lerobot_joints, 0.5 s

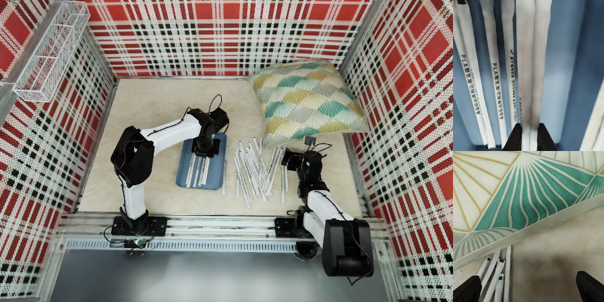R joints 1 52 5 19 3 7, 285 -310 74, 88 -4 -48, -10 -99 -9, 87. L joints -43 110 84 -63 1 -37, 267 54 69, 1 -2 -100, -11 -99 2, 13. Camera -186 -32 944, 48 1 -88, 1 -100 -1
{"right_j1.pos": 0.5, "right_j2.pos": 52.1, "right_j3.pos": 5.2, "right_j4.pos": 18.7, "right_j5.pos": 2.6, "right_j6.pos": 6.9, "right_grip.pos": 100, "left_j1.pos": -42.7, "left_j2.pos": 110.2, "left_j3.pos": 84.5, "left_j4.pos": -63.0, "left_j5.pos": 0.6, "left_j6.pos": -37.0, "left_grip.pos": 15}

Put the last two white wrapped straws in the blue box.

{"right_j1.pos": 0.5, "right_j2.pos": 52.1, "right_j3.pos": 5.2, "right_j4.pos": 18.7, "right_j5.pos": 2.6, "right_j6.pos": 6.9, "right_grip.pos": 100, "left_j1.pos": -42.8, "left_j2.pos": 113.8, "left_j3.pos": 80.0, "left_j4.pos": -56.6, "left_j5.pos": 0.4, "left_j6.pos": -37.3, "left_grip.pos": 13}
